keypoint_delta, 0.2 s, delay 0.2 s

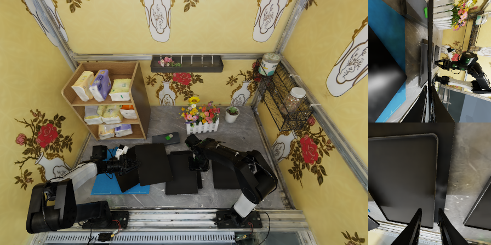R 52 832 363, -14 99 0, 99 14 3, 30. L -245 773 367, 89 37 26, 36 -93 8, 7. Camera 882, -1 77 64, 100 1 0

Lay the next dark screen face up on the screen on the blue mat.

R501526501507501498498499496 L444498480493508512498495511
